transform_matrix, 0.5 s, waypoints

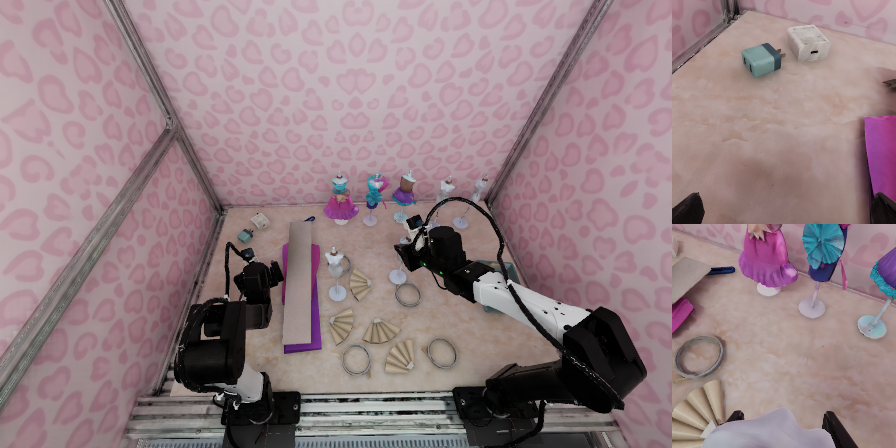R 386 -108 185, 77 39 -51, 46 -89 0, 42. L 385 358 74, 84 26 -47, 34 -94 8, 93. Camera -105 90 878, 64 1 -77, -2 -100 -2
right matrix: 0.450 0.455 0.768 0.386 0.230 -0.890 0.392 -0.108 0.863 0.000 -0.505 0.185; gripper: 0.042
left matrix: 0.416 0.336 0.845 0.385 0.221 -0.939 0.265 0.358 0.882 0.077 -0.465 0.074; gripper: 0.093

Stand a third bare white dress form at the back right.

right matrix: 0.438 0.354 0.826 0.406 0.164 -0.935 0.314 -0.159 0.884 -0.002 -0.467 0.246; gripper: 0.038
left matrix: 0.416 0.336 0.845 0.385 0.221 -0.939 0.265 0.358 0.882 0.076 -0.464 0.074
